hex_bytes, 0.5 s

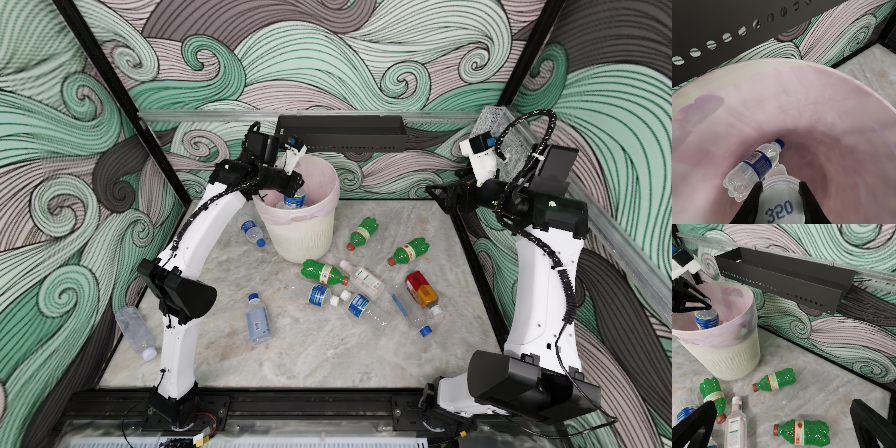R 246 383 451, -53 35 77, 82 0 57, 94. L -112 497 587, 38 63 68, 83 8 -54, 28. Camera 801, 0 76 65, 100 0 0

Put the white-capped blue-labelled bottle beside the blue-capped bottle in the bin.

8008008008008008000006748519E27D86F76EDB91
